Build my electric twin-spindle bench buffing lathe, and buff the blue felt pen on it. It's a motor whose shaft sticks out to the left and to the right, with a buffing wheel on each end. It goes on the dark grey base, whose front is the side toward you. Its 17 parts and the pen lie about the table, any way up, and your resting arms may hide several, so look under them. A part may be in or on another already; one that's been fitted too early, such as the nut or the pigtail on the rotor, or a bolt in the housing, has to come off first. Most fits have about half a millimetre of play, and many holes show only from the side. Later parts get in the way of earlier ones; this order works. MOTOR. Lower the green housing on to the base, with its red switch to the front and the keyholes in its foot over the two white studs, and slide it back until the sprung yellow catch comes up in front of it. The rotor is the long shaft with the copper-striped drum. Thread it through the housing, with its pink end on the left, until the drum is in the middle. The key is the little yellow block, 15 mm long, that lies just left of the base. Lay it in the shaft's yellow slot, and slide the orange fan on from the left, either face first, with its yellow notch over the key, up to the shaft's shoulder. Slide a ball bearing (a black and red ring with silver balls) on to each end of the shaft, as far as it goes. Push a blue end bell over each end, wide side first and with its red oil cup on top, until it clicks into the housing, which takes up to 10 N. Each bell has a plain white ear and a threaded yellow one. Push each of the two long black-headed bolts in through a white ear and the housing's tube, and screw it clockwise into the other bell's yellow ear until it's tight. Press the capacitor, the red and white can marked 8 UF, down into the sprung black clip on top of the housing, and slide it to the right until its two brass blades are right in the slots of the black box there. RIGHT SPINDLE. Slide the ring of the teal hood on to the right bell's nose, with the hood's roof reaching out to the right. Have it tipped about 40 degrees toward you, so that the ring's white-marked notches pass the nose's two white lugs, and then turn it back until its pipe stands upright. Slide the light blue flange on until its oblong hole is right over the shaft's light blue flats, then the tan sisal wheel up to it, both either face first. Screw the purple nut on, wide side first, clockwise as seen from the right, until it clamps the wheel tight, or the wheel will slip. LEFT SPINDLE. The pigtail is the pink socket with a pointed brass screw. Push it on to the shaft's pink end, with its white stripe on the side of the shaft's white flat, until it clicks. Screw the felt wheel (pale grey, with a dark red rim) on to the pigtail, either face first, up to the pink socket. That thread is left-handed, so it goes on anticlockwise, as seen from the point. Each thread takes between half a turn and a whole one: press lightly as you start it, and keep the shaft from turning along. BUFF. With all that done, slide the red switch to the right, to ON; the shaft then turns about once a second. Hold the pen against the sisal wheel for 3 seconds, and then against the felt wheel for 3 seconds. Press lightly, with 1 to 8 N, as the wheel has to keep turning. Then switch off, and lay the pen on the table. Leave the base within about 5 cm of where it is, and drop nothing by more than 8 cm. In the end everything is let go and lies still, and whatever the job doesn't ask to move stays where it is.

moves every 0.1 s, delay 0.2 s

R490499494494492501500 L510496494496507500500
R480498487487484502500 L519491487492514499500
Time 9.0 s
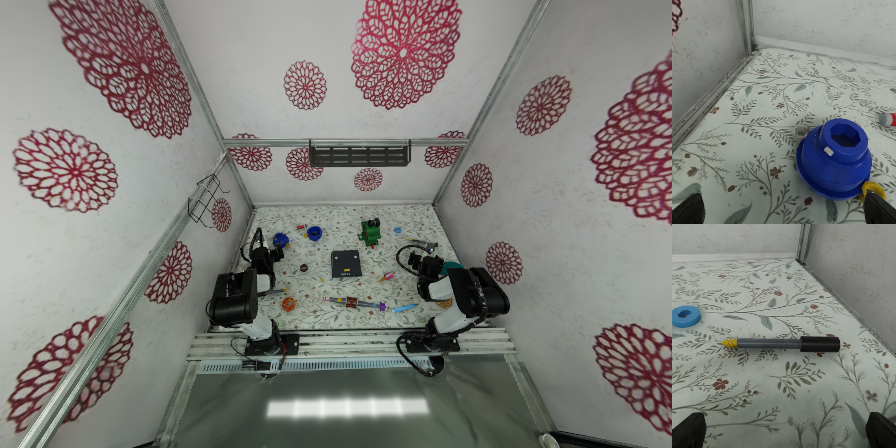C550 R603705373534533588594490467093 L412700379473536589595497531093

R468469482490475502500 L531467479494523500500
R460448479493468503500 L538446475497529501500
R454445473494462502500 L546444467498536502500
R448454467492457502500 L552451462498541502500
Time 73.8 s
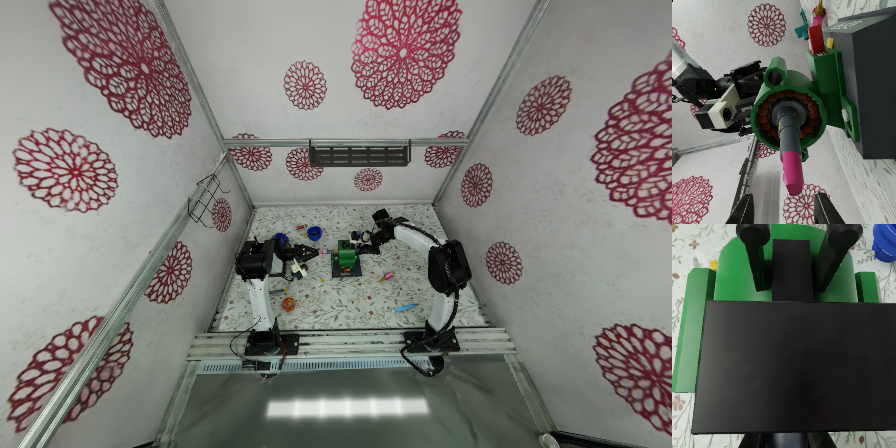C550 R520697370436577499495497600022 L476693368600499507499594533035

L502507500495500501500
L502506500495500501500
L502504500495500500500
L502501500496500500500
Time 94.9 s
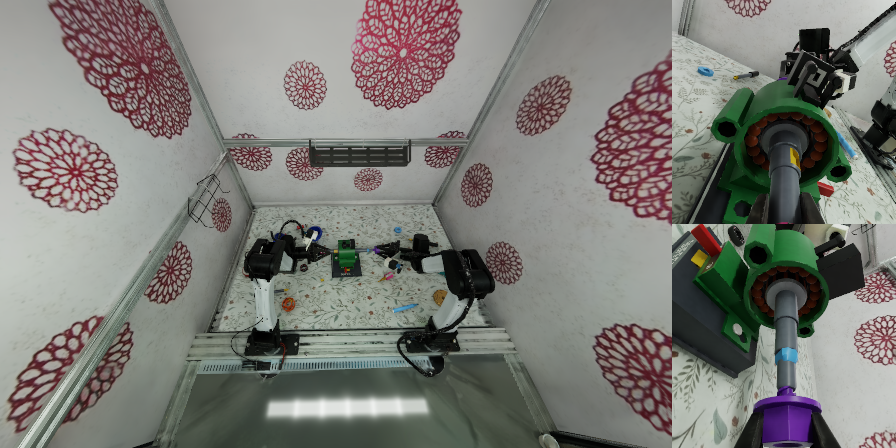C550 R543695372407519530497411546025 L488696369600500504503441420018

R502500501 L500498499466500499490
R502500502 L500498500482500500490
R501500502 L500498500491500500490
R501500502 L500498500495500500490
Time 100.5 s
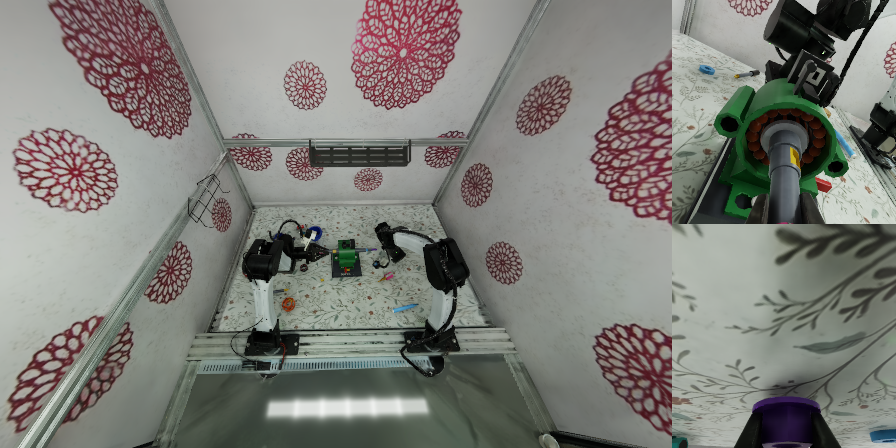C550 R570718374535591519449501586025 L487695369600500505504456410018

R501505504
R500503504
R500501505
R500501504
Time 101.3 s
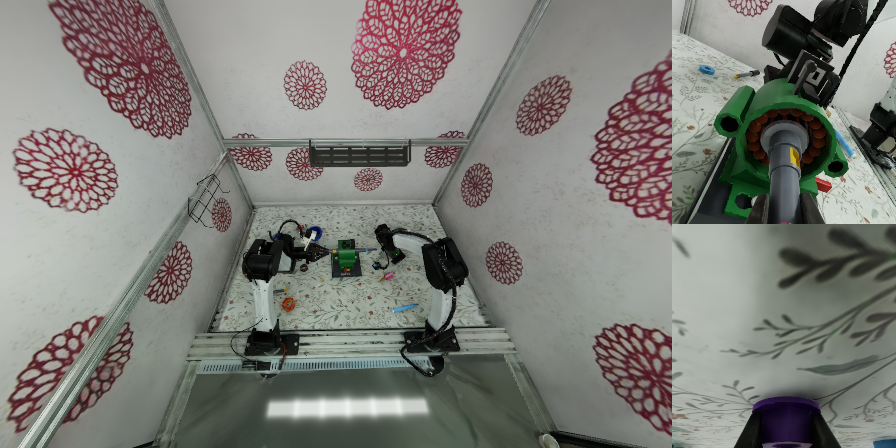C550 R570720375535591520449501586026 L487695369600500505504456410018

R499501502
hold
hold
hold
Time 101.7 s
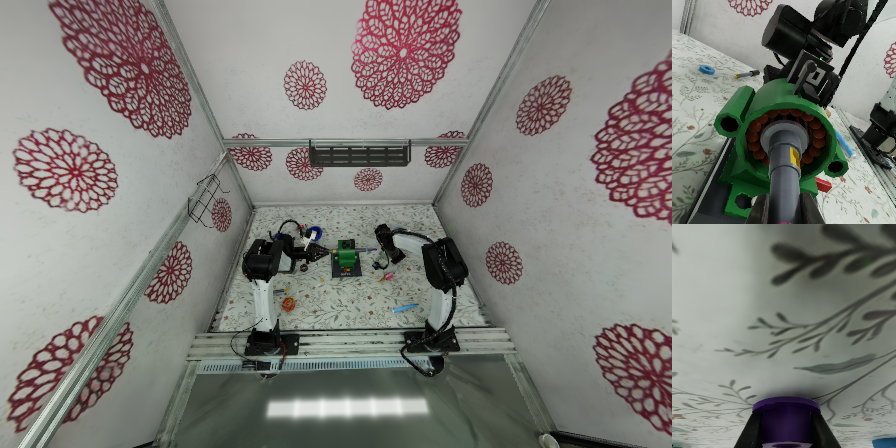C550 R570720375535591521449500586026 L487695369600500505504456410018

hold
R499501500499500501514 L500500500488500499490
R499501500499500501514 L500500500476500499490
R499501499499501501513 L500500500470500499490
R501499497 L500501500469500499490
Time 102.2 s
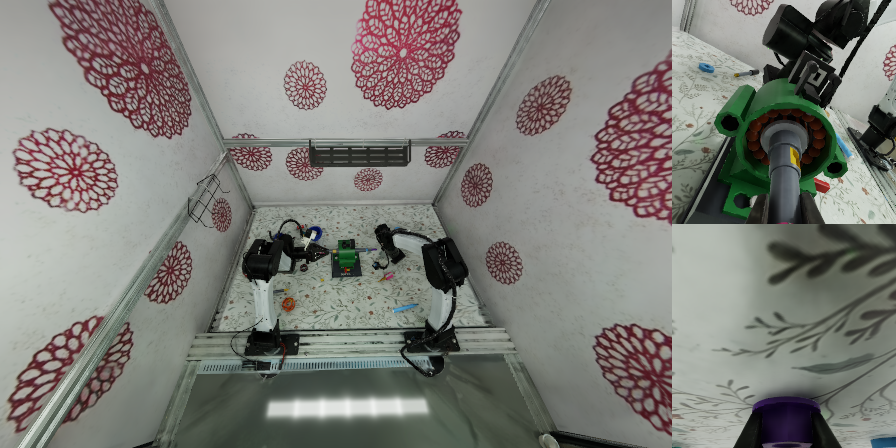C550 R570720376535591521449499586038 L487695369600500504504448415018

R496493493497500501500 L500501500473500499490
R490487490497499502500 L500501500477500499490
R488474487495498508500 L500501500485500499490
R487460486495498514500 L500501500491500499490
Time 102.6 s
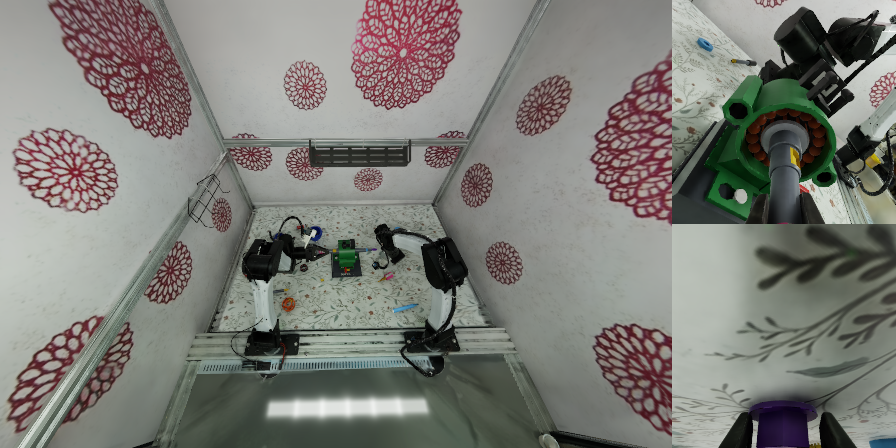C550 R570720375535591521449500586038 L487695369600500504503427432018

R493441489498500525500 L500501500496500500490
R500426494502502532500
R502425497503504537500
R494431496502504540500
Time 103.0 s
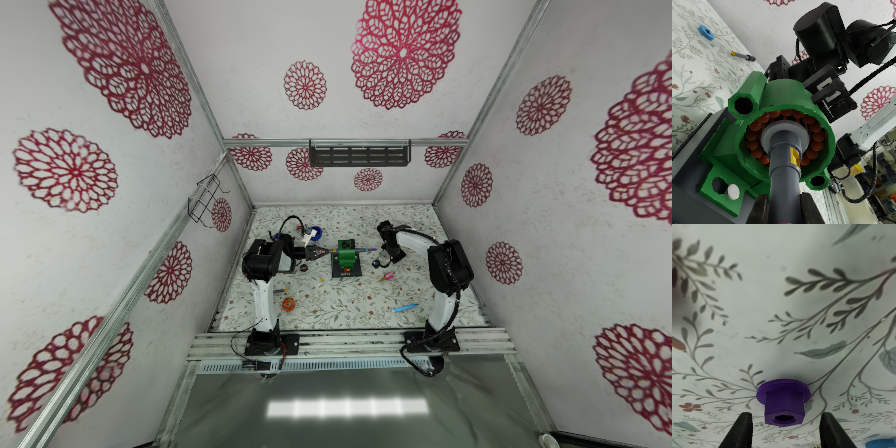C550 R568710372517597517450494586038 L487695369600500504503421438018

R476444493501502542500
R465451492501501544500
R454455493502502545500
R449455497504504546500
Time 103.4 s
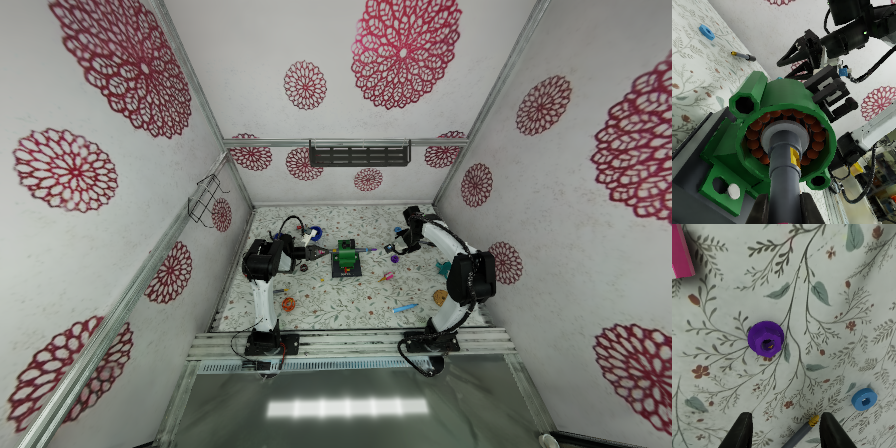C550 R569695373482597519464476590038 L487695369600500504503422438018

R442464499504505545500
R435473500504505544500
R429486498504503540500
R424492497504501537500
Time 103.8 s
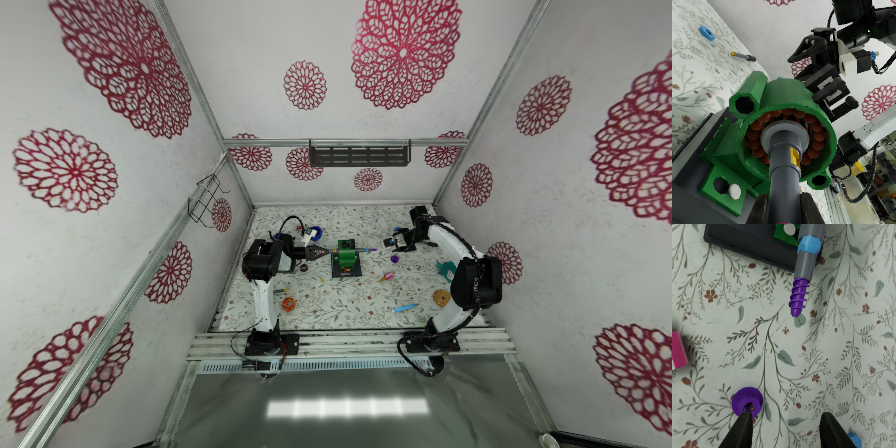C550 R555691372448583520481465592038 L487695369600500504503422437018

R433491498506499530500
R447486502507499525500
R459477505508498519500 L502501501
R464473503508495516500 L504502501
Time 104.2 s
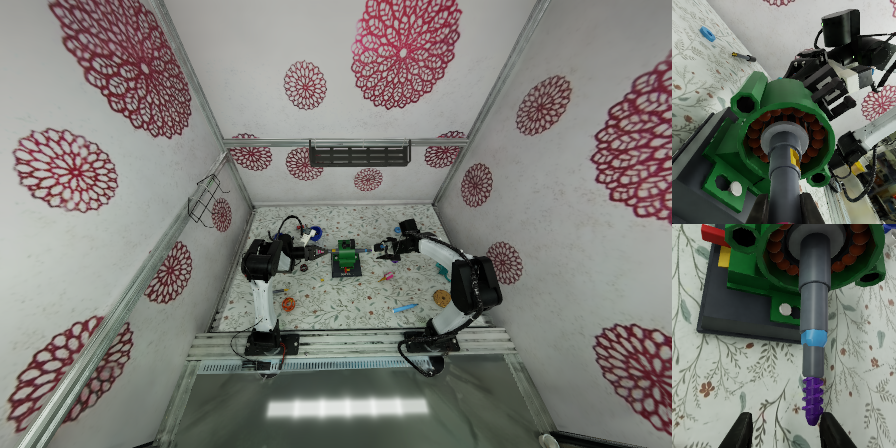C550 R541699369432570522494465594038 L485695369600500504503422437018

R466473503509492513500 L504502501
R466473503510491512500 L504502501
R466473503510490512500 L504502501
R481479502506495509500 L503502500
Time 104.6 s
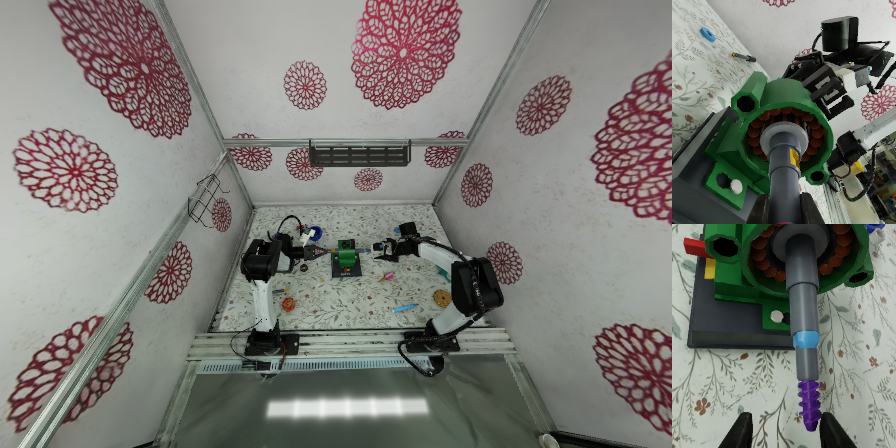C550 R536697369428565523496463593038 L486695369600500504503422437018

R494485504503499506500
R499490504502500503500
R501494502
R501495501
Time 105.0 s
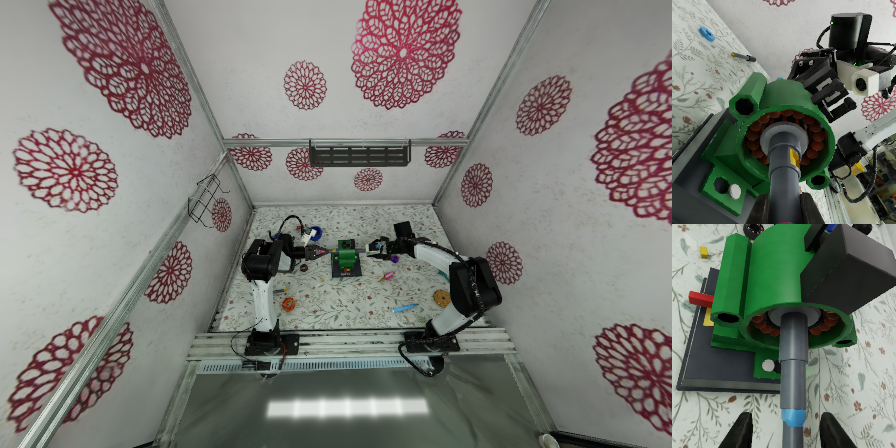C550 R531693369422558522494458591038 L486695369600500504503422437018

R501496501
R502496502
R502497501
R502498500
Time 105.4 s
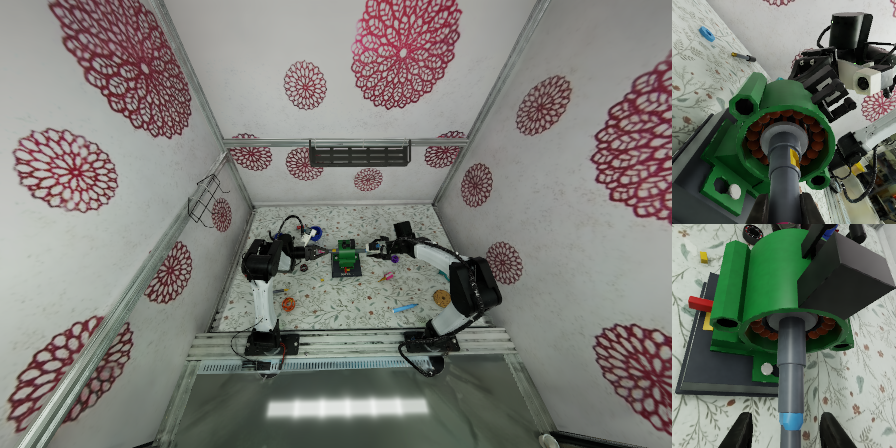C550 R530693369421558522495458591038 L486695369600500504503422437018

R502499499
R502499499
hold
hold
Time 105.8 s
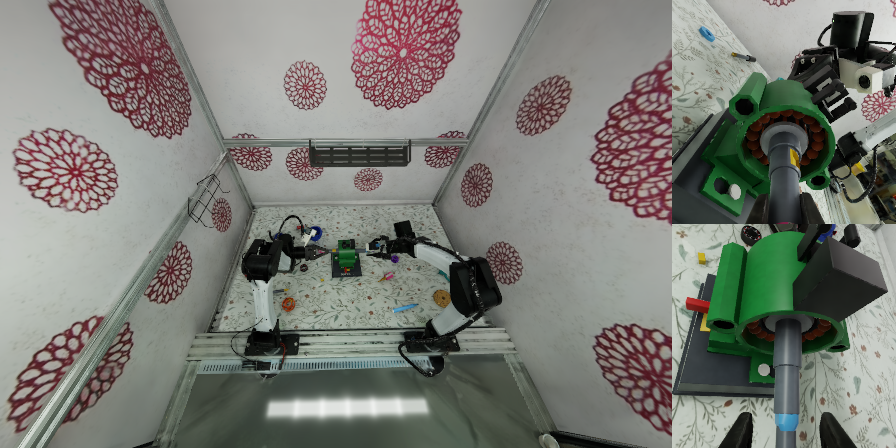C550 R530692369421557522495458591038 L486695369600500504503422437018

hold
hold
hold
R493505504500502500500
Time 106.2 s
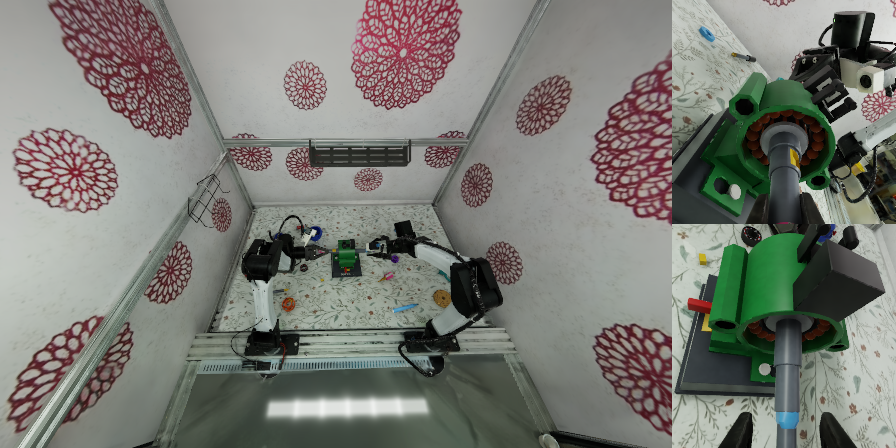C550 R531692369421558522495458591038 L486695369600500504503422437018

R485509507501503500500
R481512508
R479516507
R483521505
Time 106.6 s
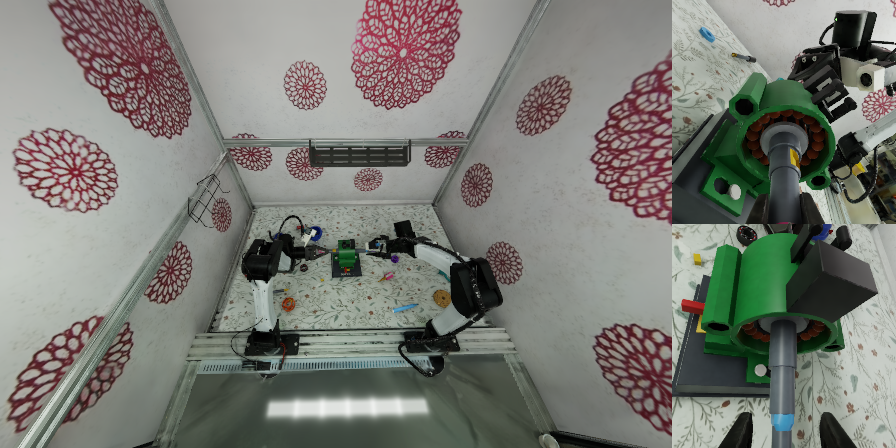C550 R529691370421557524496456590038 L486695369600500504503423437018

R488523505497501499500
R492520503
R495517502
R495513501
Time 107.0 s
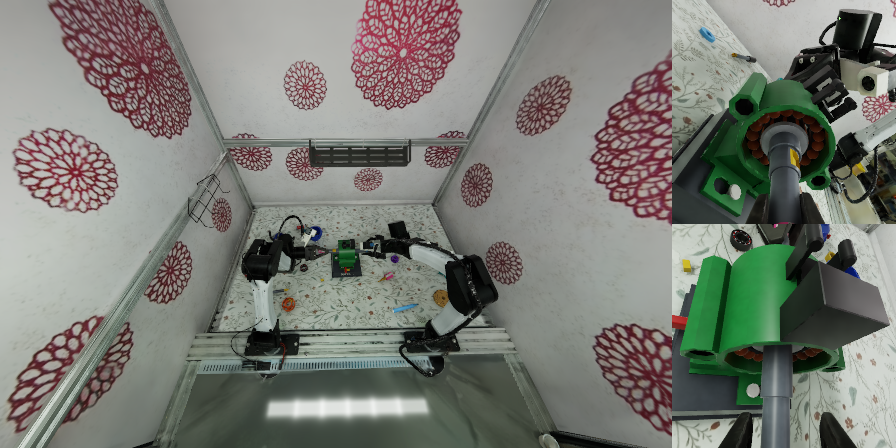C550 R525694371421557524497457590038 L486695369600500505503423437018

R495512501
R495512501
R496512500
R497511500
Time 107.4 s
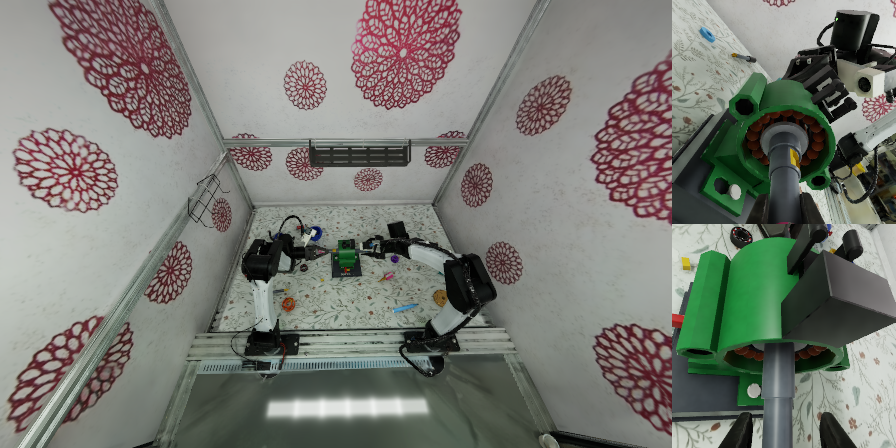C550 R524694371421557524497457590038 L486695369600500505503422437018

R499508500
R500505499
R500504498
R500502498
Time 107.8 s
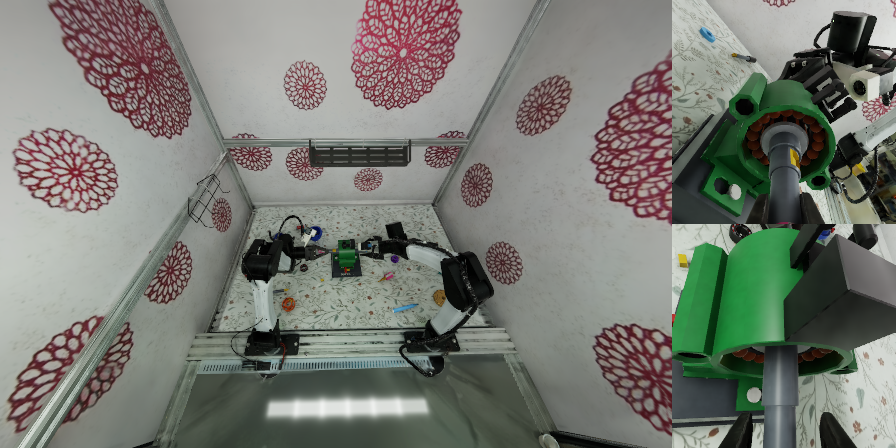C550 R524696372422557524497457590038 L486695369600500505503423437018

hold
hold
hold
R500500500500500500461
R500500500500500500461
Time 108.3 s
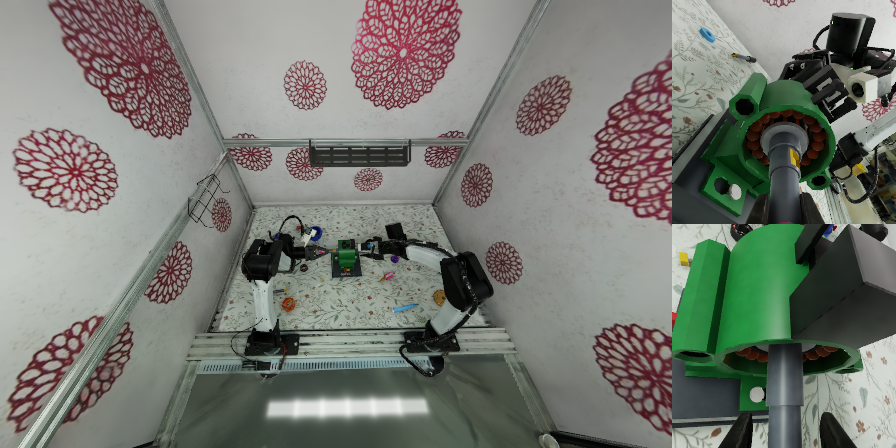C550 R524697371422558524497458591038 L486695369600500505503423437018

R500500500500500500483
R500500500501500500483
R500500500501500500483
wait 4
L500500500500500500516
L500500500500500500516
L500500500500500500514
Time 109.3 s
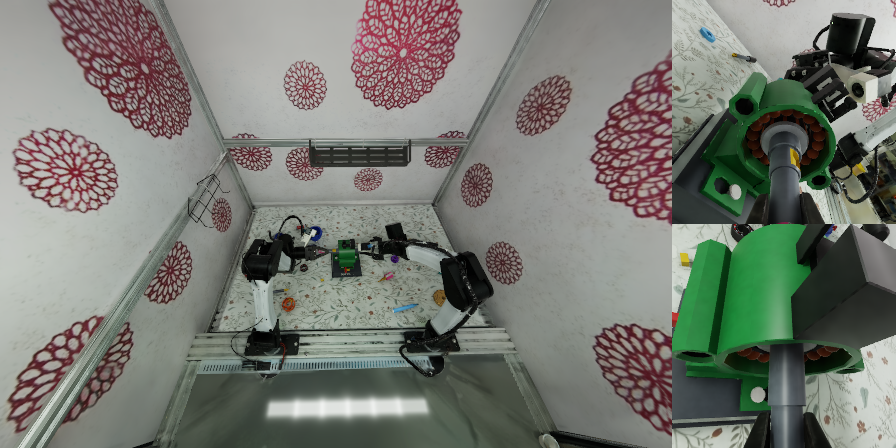C550 R524697371422558524497458591018 L486695369600500505503423437019

L500498497
L500496496
L500496497
L500497495502503499500
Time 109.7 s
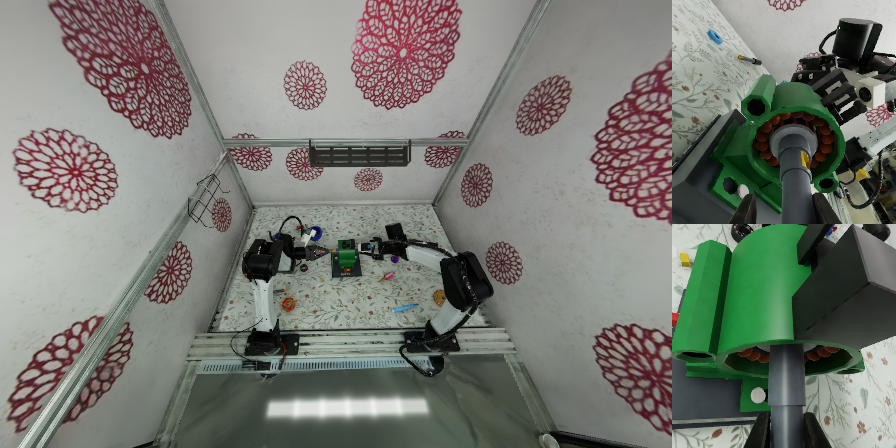C550 R523697371422557524497458591018 L486696370600501507505422438032

L500498493502504499500
R501500499 L492506492507504501500
R501501497500499499490 L485515491511503502500
R504500500 L474511493508500505500
R507499503499499498490 L466501497504496507500
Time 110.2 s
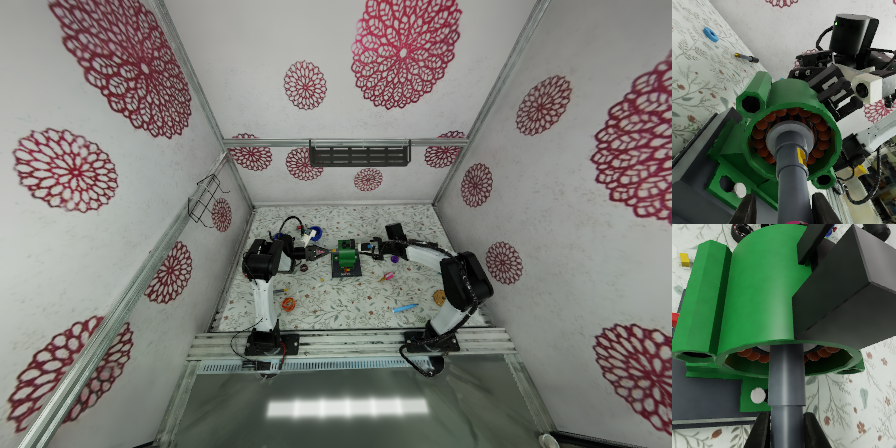C550 R523697371421557524497457590018 L486698368600501504504424435033

R507499503498499498490 L468503497502492514500
R505499501497499498490 L475506493503491521500
R504500501497499499490 L482513480506491531500
R504500501 L485519469510491540500
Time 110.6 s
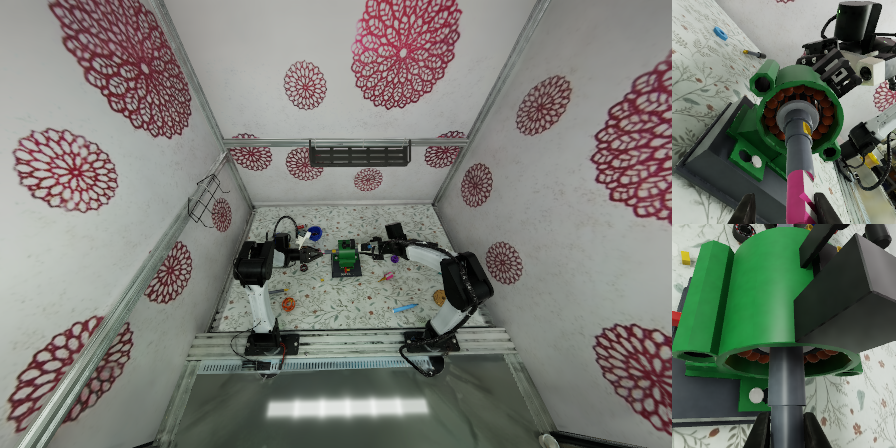C550 R523696371422558524495456590018 L479699368599507508510428432033

R504501501497500500490 L487521463512496544500
R504501501497500500490 L489523462512501544500
R504501501 L491523466512505544500
R503501501 L489522468511508543500
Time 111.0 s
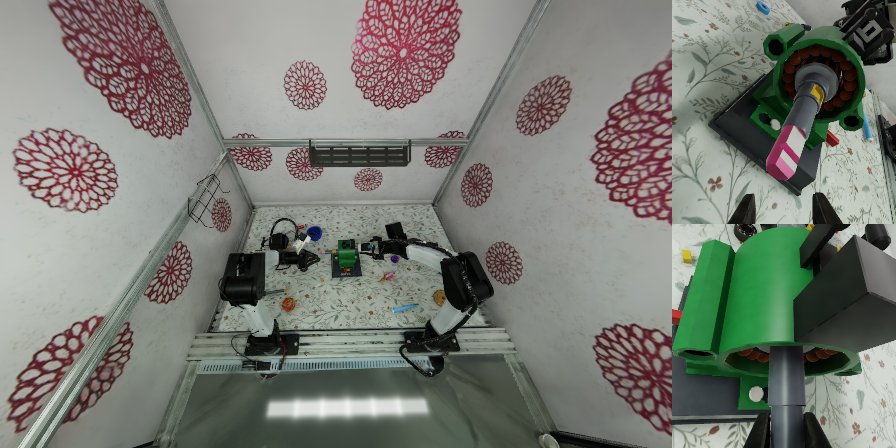C550 R524696371422558523494456590018 L475701360589542519541446426033

L488518471511511542500
L486516473511512541500
L489513474510514539500
L491508477510516536500
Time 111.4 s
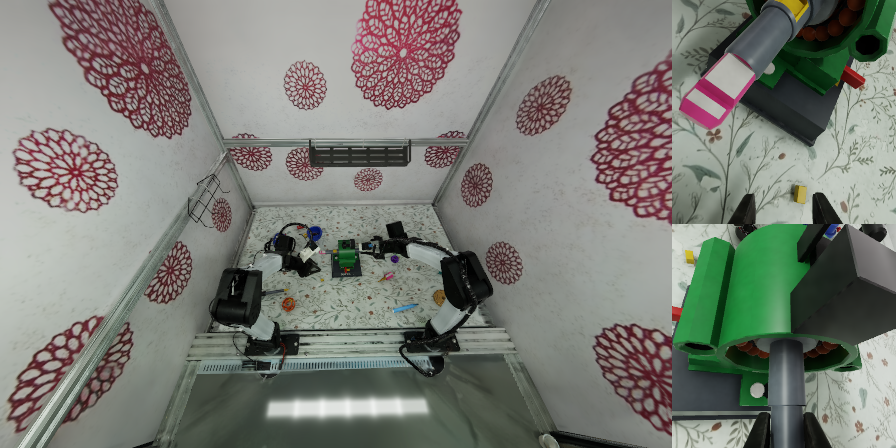C550 R524696371422558522494458591018 L475707351567572517549474416033

L494504481508514529500
L496500487507512522500
L495495497506507513500
L496491503506503507500
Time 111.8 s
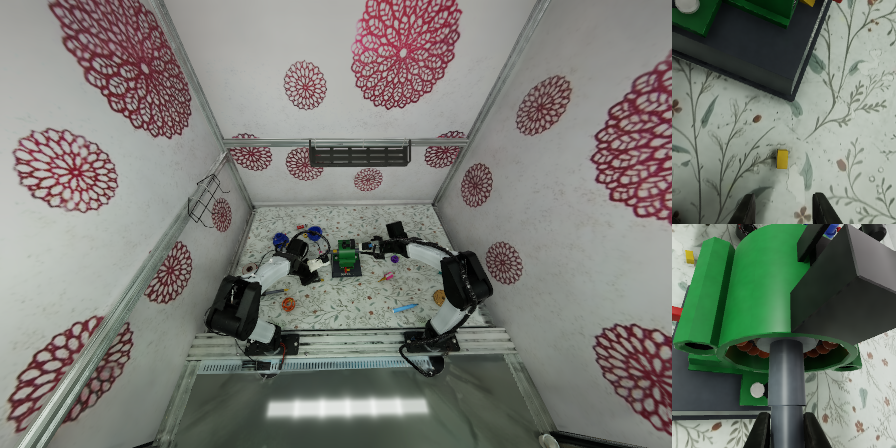C550 R524696371422558522494458591018 L475711343545589512538493408033

L497489505505501503500
L499488506505501501500
L500488506504501500500
L501489506504501500500
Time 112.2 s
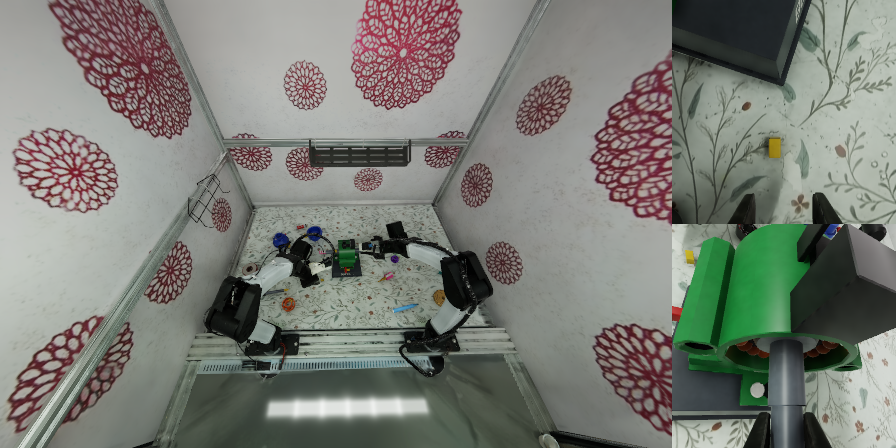C550 R524696371422558522494458591018 L474712342539591512536497407033

L501490505503500500500
L501493503
L500497501
hold
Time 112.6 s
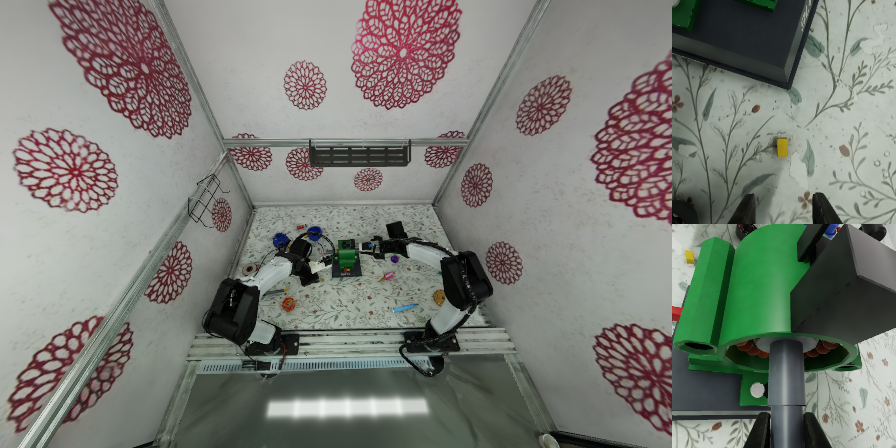C550 R524696371422558522494458591018 L474709343539591515536500407033

hold
hold
hold
L506509504501499499494
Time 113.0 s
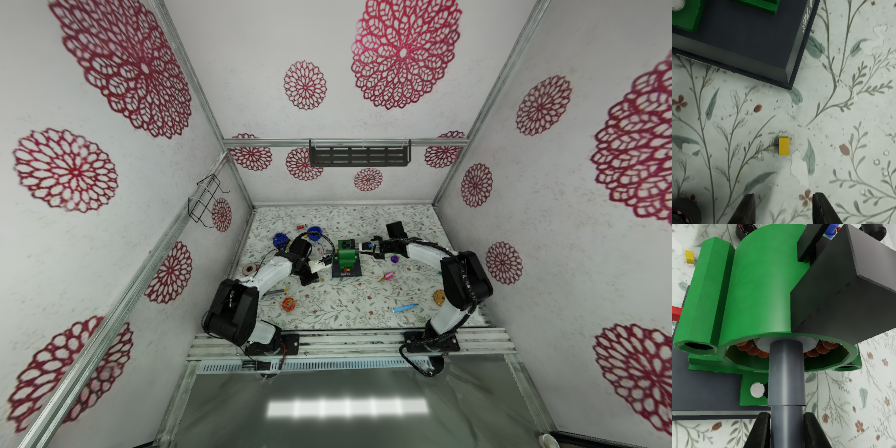C550 R524696371422558522494458591018 L474709343539591515536500407033

L511517508502499499494
L514526508
L513535505
L509533501498499500500
L507527501
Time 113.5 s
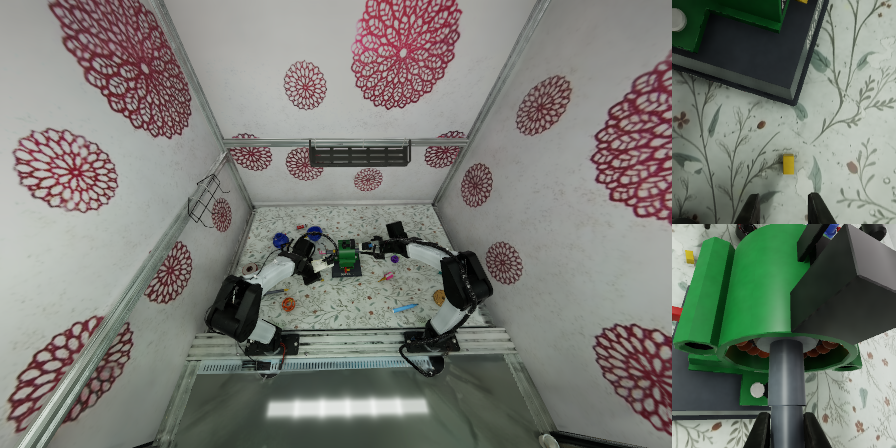C550 R524696371422558522494458591018 L477713345540590516535501406028

L504517502
L502513500
L500511498
L499512497
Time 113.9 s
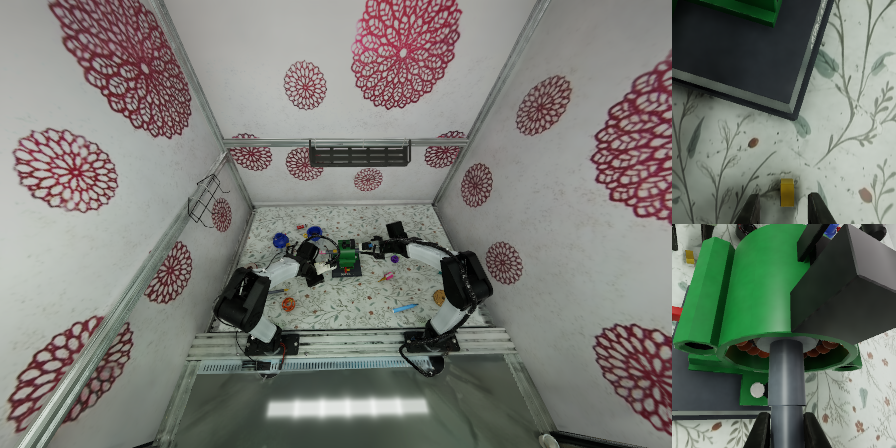C550 R524696371422558522494458591018 L479717346540590516535501406028

L499512496
L498510496
L499506497
hold
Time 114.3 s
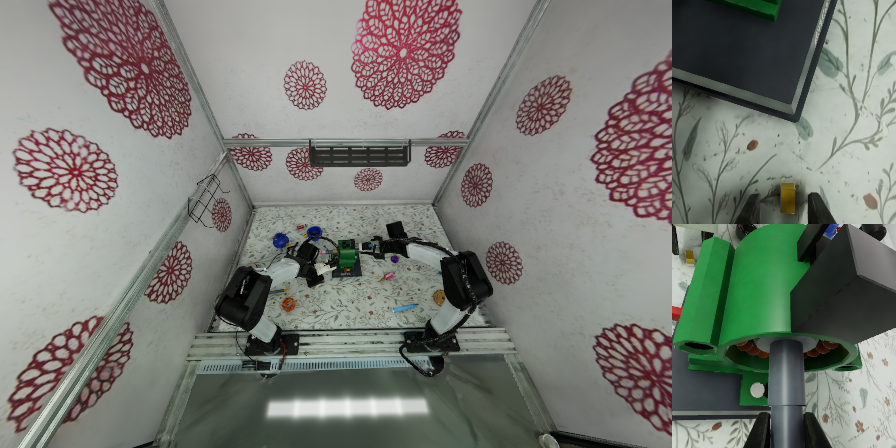C550 R524696371422558522494458591018 L479719345540591515536500407028

hold
hold
hold
hold
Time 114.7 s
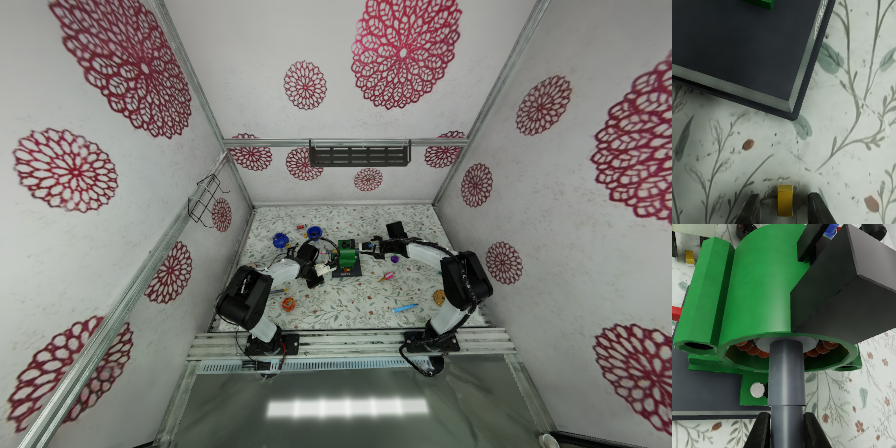C550 R524696371422558522494458591018 L479719345540590516536500407028

L500500499499500501473
L500500499499500501473
L500500500499500500490
L499500500499500500493
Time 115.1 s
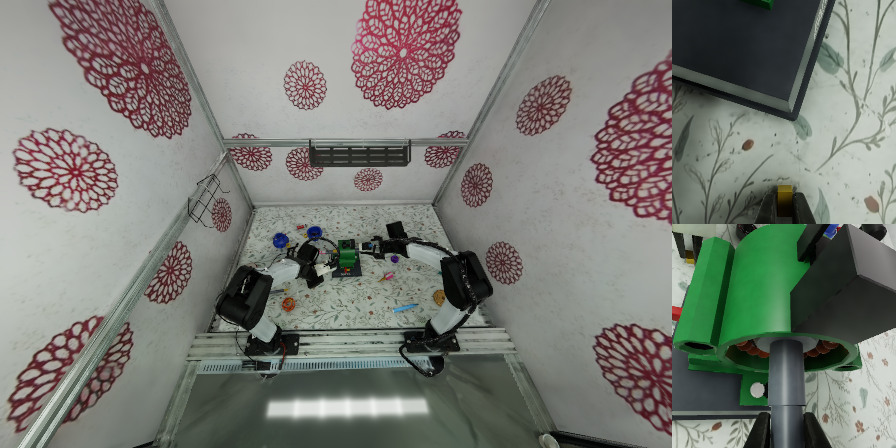C550 R524696371422558522494458591018 L479720345540590516536501407008

L500500500499500500493
L500500500499500500493
hold
hold
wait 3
